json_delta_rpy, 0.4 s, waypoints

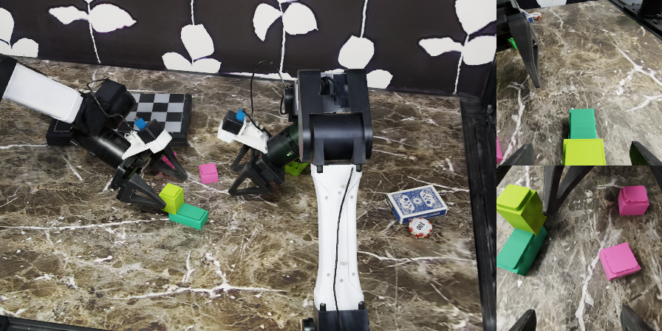R 374 -95 41, -15 76 -64, 99 11 -10, 67. L 308 12 63, -24 -88 -42, -96 26 -1, 75. Camera -565 -276 937, 73 12 -67, 16 -99 0

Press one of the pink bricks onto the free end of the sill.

{"right": {"position": {"x": 37.6, "y": 21.7, "z": 20.8}, "rotation": {"roll": 1.4, "pitch": -4.8, "yaw": 10.7}, "grip": 0.73}, "left": {"position": {"x": -2.6, "y": 5.3, "z": -14.4}, "rotation": {"roll": -3.7, "pitch": 2.3, "yaw": -0.2}}}
